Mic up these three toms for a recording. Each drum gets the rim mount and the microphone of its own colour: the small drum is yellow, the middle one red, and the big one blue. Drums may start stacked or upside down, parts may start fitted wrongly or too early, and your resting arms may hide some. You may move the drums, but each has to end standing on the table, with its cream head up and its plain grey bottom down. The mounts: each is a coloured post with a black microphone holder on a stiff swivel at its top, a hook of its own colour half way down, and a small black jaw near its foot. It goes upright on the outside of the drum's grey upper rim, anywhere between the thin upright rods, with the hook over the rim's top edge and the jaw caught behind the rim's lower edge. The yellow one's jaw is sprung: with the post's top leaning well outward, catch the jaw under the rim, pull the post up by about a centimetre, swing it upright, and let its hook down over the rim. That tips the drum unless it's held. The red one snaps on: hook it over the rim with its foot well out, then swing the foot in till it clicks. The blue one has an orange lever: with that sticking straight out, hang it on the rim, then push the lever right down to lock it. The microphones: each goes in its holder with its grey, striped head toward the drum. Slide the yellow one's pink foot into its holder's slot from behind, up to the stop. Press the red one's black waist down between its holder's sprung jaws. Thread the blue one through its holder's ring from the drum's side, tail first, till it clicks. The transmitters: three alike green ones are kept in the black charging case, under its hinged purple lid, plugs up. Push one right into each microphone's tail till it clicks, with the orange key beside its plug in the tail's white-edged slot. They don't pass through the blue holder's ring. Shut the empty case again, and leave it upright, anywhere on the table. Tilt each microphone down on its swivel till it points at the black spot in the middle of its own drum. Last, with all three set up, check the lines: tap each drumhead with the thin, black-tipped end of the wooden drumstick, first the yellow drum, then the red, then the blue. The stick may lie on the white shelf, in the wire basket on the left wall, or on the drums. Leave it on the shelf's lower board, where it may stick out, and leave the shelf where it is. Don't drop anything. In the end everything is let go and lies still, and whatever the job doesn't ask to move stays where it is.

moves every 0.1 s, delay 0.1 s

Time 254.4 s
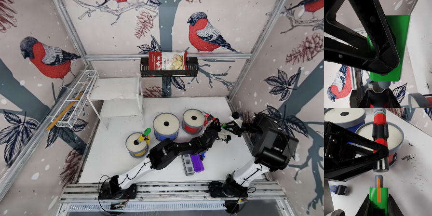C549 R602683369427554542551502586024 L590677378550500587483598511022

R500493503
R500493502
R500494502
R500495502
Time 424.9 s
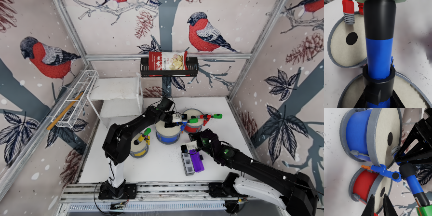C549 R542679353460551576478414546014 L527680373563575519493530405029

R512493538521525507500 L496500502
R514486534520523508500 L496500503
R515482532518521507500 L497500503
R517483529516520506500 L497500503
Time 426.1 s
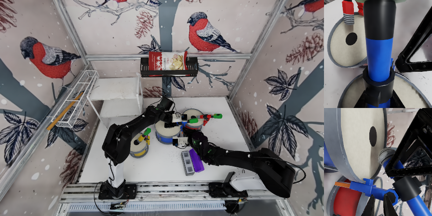C549 R535682364465533587490406532014 L527680372562576519493530405029

R526492514506517501500 L498500503
R526493514506517500500 L499500502
R527493514506517500500
R525494512505515500500
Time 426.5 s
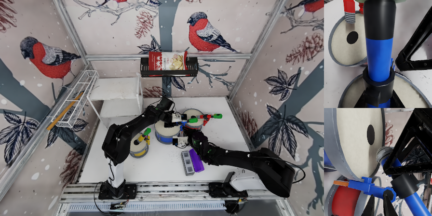C549 R536681365466532589491405531014 L526680373562576520494530405029

R523495510504514500500
R521496508504513499500
R516497505503510499500 L502500499
R511499503502507499500 L502500498
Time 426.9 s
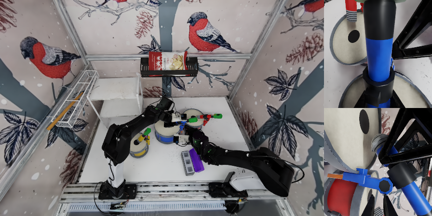C549 R540679367474528592494404528014 L526680374562576521494530405029

R507501501500504499500 L502500498
R504502500 L502500498
R501502500 L502500498
R500502499 L502500498
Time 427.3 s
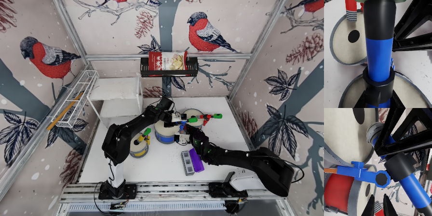C549 R542679368478527594495404527014 L526680373562576521494530405029

R499502499 L502500498
R499503499 L502500498
R499502499 L501500499
R499502499 L502500499
hold
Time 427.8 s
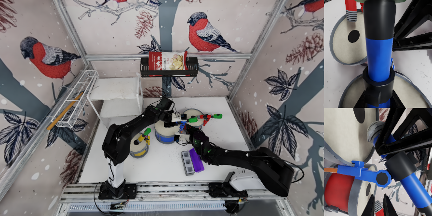C549 R542679368478528594495404527014 L526680373561576521494530405029

hold
hold
hold
R499498500
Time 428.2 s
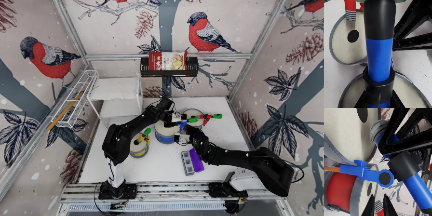C549 R542680368478529593494404528014 L526680373561576520494530405029

R499498500
R498498502 L502500501500500500514
R497498504 L502500502499500500512
R497499505 L503500504498501500510
R496499507 L501508502494501502500
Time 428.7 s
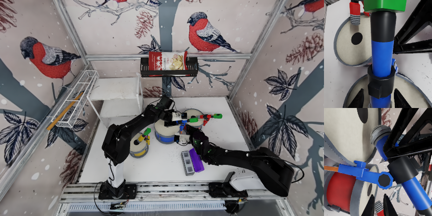C549 R542680368478529593494404528014 L527676375563574523495533406040

R495498507 L499517498493501504500
R495494506 L496525496491500506500
R495491506503500502500 L493534494490500507500
R495491505503500502500 L493536494490500507500
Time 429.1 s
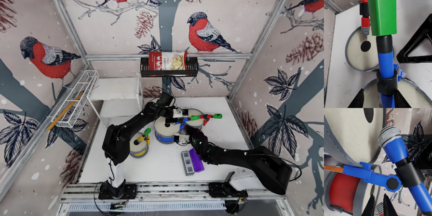C549 R542682368478531593493405530014 L528672376565572523495534406040

R496491505503500502500 L494533495491500507500
R496491505503500502500 L494529496493500506500
R496491504503500502500 L494519497495499504500
R497493503 L496509498
